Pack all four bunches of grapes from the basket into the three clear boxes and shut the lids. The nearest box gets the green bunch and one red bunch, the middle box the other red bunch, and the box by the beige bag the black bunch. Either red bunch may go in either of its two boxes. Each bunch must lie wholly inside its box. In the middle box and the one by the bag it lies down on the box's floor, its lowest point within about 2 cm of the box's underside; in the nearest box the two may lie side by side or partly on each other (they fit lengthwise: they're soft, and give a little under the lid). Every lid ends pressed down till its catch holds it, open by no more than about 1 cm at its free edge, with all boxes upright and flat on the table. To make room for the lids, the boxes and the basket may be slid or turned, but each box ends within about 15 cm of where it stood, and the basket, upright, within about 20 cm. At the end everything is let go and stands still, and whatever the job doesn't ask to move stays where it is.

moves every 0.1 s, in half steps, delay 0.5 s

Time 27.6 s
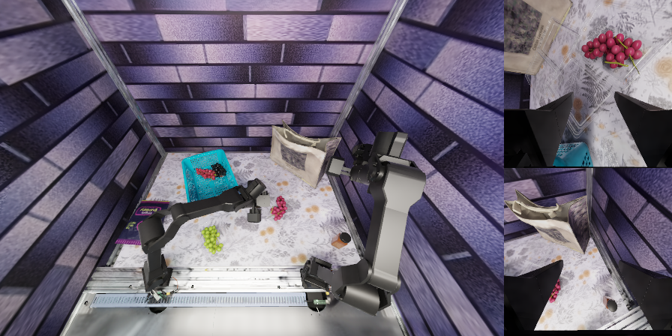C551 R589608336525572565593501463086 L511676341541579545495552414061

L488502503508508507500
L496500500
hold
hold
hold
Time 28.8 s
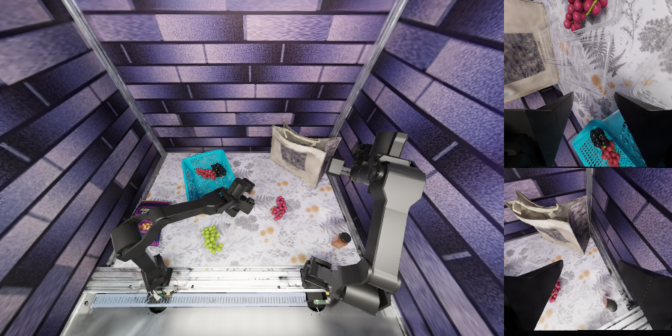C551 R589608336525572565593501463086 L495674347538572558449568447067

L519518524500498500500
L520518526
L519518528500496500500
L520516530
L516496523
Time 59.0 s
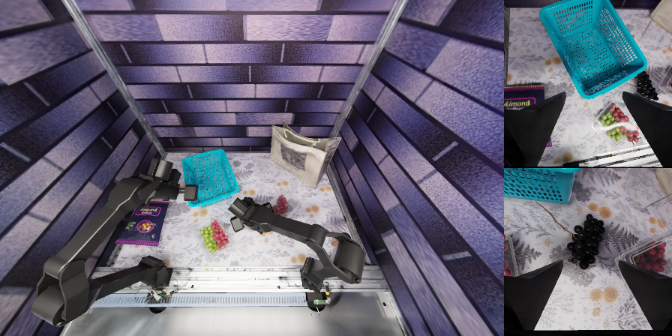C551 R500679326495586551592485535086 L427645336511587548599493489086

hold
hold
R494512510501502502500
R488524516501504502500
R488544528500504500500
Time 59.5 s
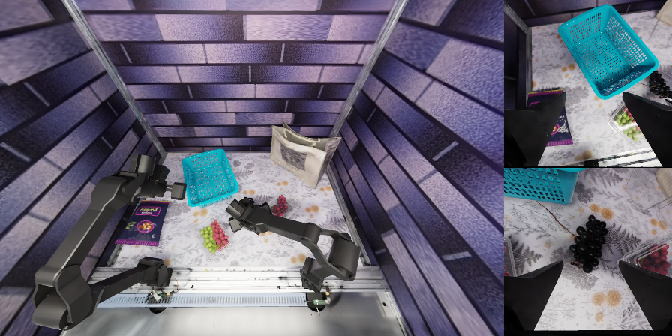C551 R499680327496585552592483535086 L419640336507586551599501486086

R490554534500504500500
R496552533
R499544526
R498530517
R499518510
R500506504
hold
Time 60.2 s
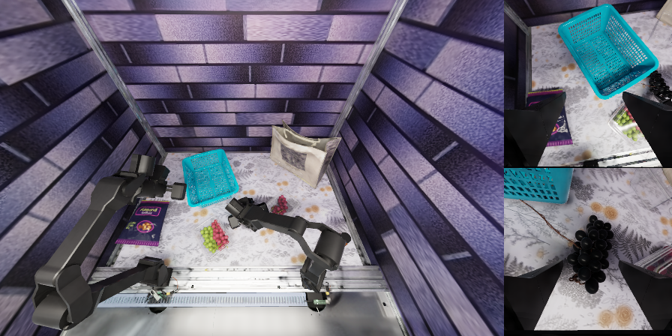C551 R497689333497585553594484531086 L419640336507586551599500486086

hold
hold
hold
hold
hold
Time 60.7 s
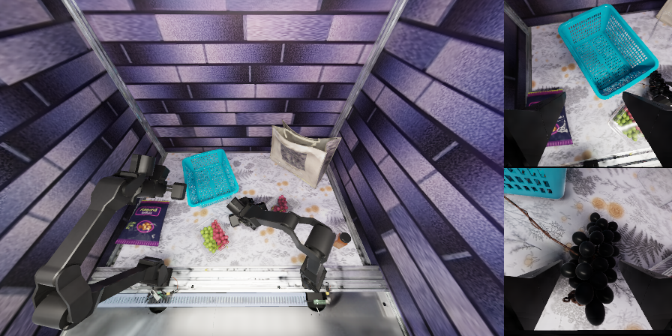C551 R496694336497585553594484531086 L419640336507586551599500486086

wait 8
R500500500502500499495
R500500500502500499495
R499500498500500500490
R500500500500500500490
R501500502500500500495
R500500500500500500490
R500500500500500500490
R500500500500500500490
R500500500500500500490
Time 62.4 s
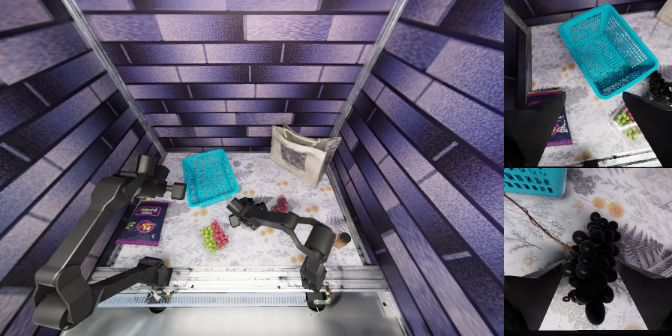C551 R496695336497585553593484532073 L419640336507586551599500486086

R500500500500500500495
R500500500500500500490
R499500498500500500495
R500500500500500500495
R500488500500500500495
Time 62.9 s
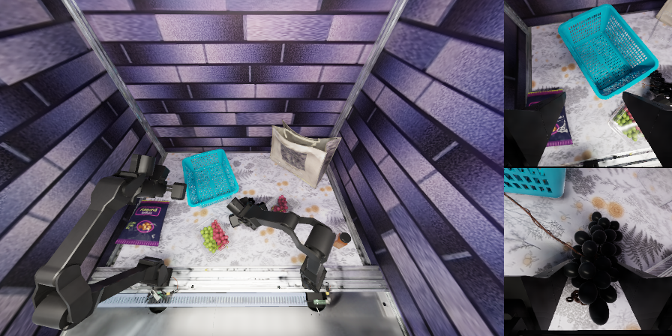C551 R496695336497585553594484531062 L419640336507586551599500486086

R500476500500500500505
R505448513500504500500
R512430525500506500500
R534436566499516498500
R552452597496524498500
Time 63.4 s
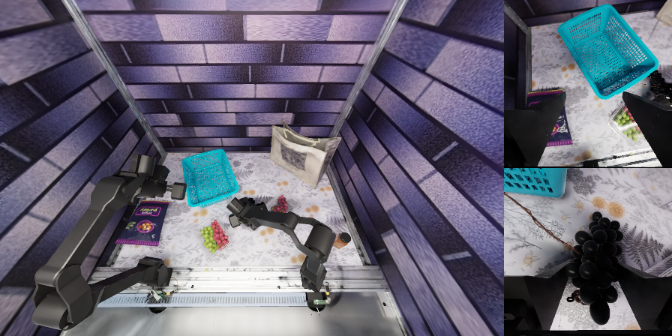C551 R496694336497585553593484532060 L419640336507586551599500486086

R559460614495526496500
R557464610495524496500
R556468613496522498500
R559474614496520498500
R559484614495518496500
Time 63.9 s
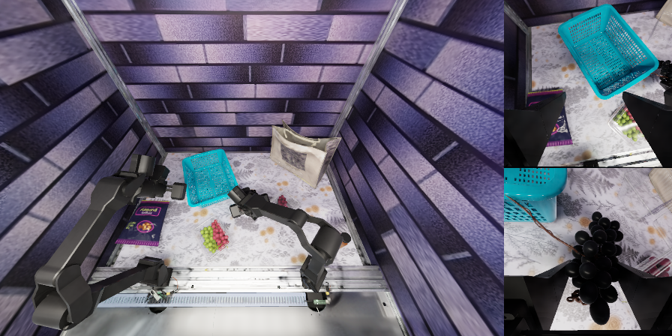C551 R501682345502585553595483524060 L419640336507586551599500486086

R559494614495516496500
R556500608495512499500
R552502602496510500500
R537502571497508499500
R523502544
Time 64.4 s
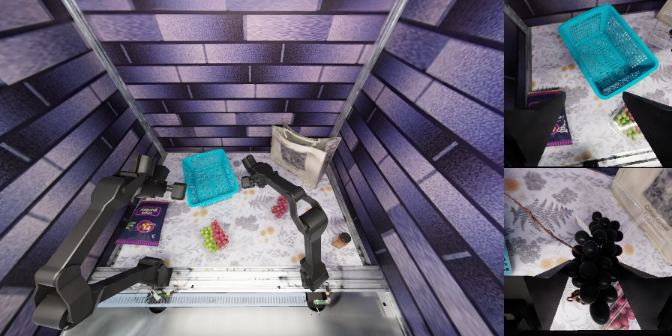C551 R516674374515587548598481505060 L419640336507586551599500486086

R508502518
R503500505
R500498500
hold
hold
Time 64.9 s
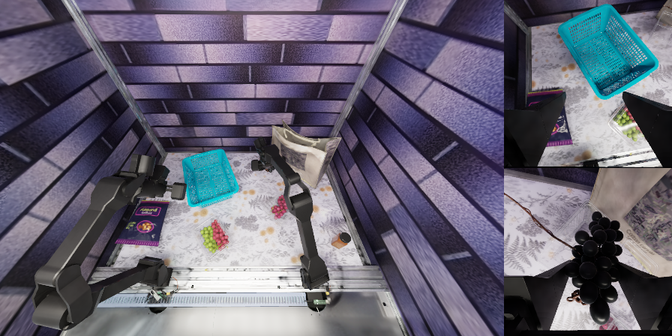C551 R528675397520588543598479497060 L419640336507586551599500486086

hold
hold
R499512505501504513500
R494526510500504528500
R498548508500504523500
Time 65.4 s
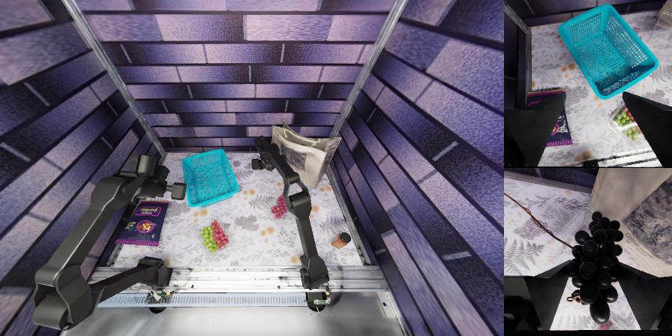C551 R528675398520588543598479497060 L419640336507586551599500486086

R500562504500502512500
R498562501
R498552501
R500530500
R502520499
R502510499
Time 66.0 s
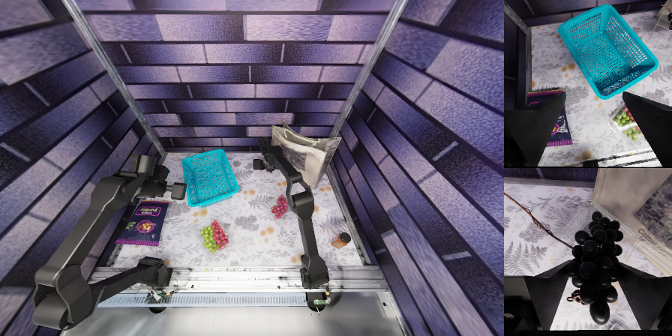C551 R528682399510590542600492495060 L419640336507586551599500486086

hold
hold
hold
hold
R500500500500500500516
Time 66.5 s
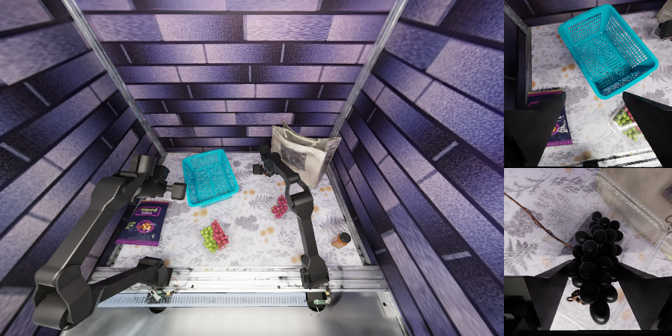C551 R527691399509590542600493495060 L419640336507586551599500486086

R500500500500500500516
R500500500500500500509
hold
hold
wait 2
R500488496
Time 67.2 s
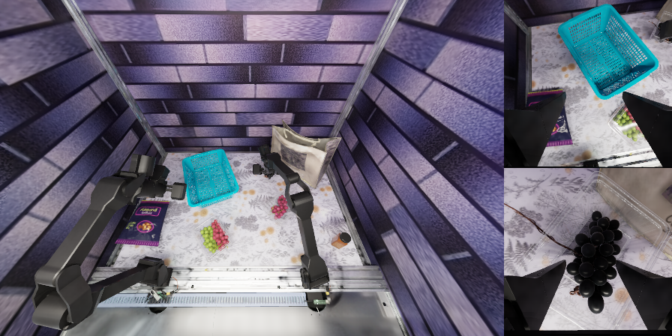C551 R527691399509590542600493495077 L419640336507586551599500486086

R498478489
R499452475500502504500
R500430465501504506500
R528436449507520528500
R559454438511532547500
R577476434513540557500
R576482435513540557500
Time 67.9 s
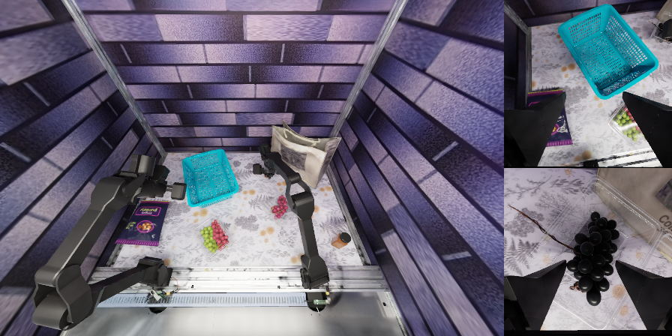C551 R528688398509590542600493494076 L419640336507586551599500486086

R575490433515540558500
R575496431515540558500
R574506436517538553500
R567512440516534548500
R548520458512524532500
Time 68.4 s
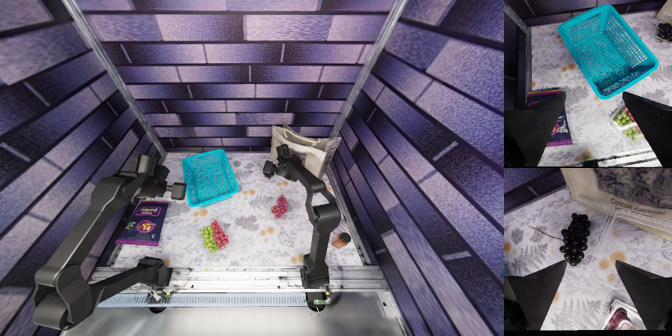C551 R540676384491587548593525472076 L419640336507586551599500486086

R529522474508514521500
R510512490504506507500
R502502496
R498496501
hold
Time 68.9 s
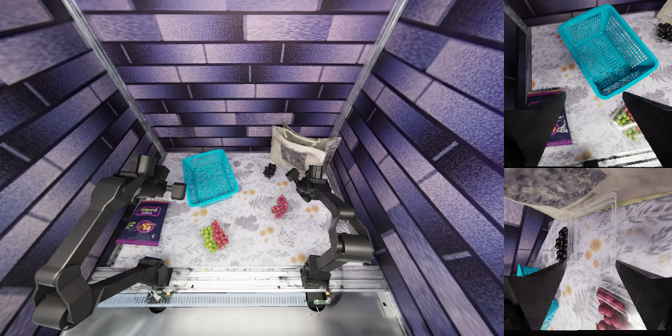C551 R558678368474571565558565452076 L419640336507586551599500486086

hold
hold
R498496501
hold
hold
